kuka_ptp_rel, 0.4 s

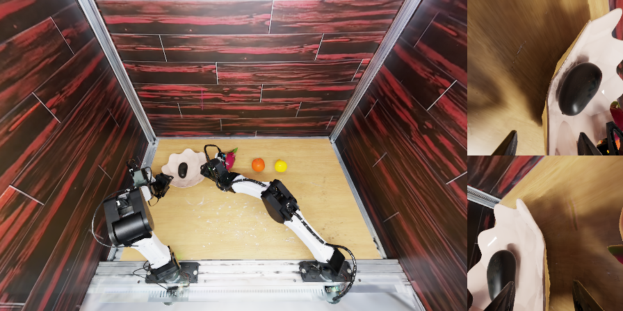R joints 49 152 120 2 9 61, 475 206 50, 67 53 -51, 3 -71 -71, 52. L joints 25 99 47 -1 32 -41, 389 387 58, 68 -27 -68, 53 -46 71, 53. Camera -112 64 897, 63 0 -78, -1 -100 0

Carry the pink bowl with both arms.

R: PTP_REL {A1 -0.05, A2 0.31, A3 0.04, A4 0.59, A5 -0.20, A6 -0.25}
R: GRIP(42.9)
L: PTP_REL {A1 -0.19, A2 0.30, A3 -0.02, A4 0.47, A5 -0.19, A6 -0.14}
L: GRIP(43.8)
